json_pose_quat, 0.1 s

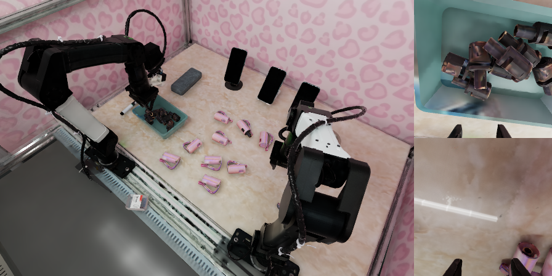R 253 -245 81, -1 0 -100, 16 -99 0, 40. L 216 290 100, -1 0 -100, -1 -100 0, 28. Camera -169 -224 733, 49 31 -81, 53 -84 0
{"right": {"position": [0.253, -0.245, 0.081], "rotation": [0.001, -0.997, -0.080, 0.002], "gripper": 0.040}, "left": {"position": [0.216, 0.290, 0.100], "rotation": [0.002, 1.000, -0.007, -0.006], "gripper": 0.028}}

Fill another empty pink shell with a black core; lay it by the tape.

{"right": {"position": [0.292, -0.210, 0.084], "rotation": [0.004, -0.993, -0.114, -0.021], "gripper": 0.039}, "left": {"gripper": 0.029}}
